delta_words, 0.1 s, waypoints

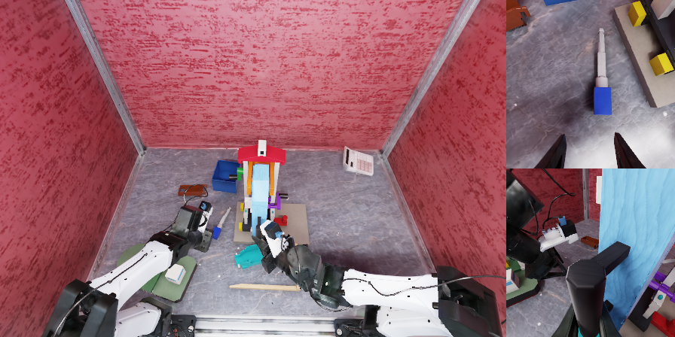R 20 698 329, -66 24 72, 74 -1 68, 18. L -162 823 399, 19 82 54, 94 0 -34, 47. Camera 898, 0 76 65, 100 -1 0

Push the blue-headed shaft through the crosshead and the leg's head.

R up 1 near 1 tipaway 0 close 18 L right 9 down 10 away 5 tipaway 1 tipright 1 open 1
